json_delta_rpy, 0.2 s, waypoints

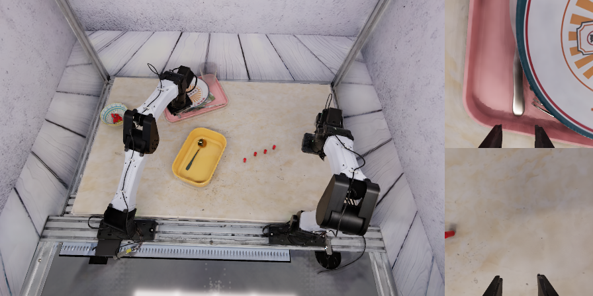R 311 -369 118, 38 -6 -92, -19 -98 -1, 29. L 515 172 48, 19 14 -97, 57 -82 -1, 26. Camera -165 -37 951, 48 1 -87, 3 -100 1

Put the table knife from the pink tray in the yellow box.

{"right": {"position": {"x": 4.6, "y": 0.1, "z": 3.0}, "rotation": {"roll": -1.0, "pitch": -1.3, "yaw": 0.1}, "grip": 0.35}, "left": {"position": {"x": 0.2, "y": -1.0, "z": 2.9}, "rotation": {"roll": -0.3, "pitch": -0.4, "yaw": -0.2}, "grip": 0.31}}
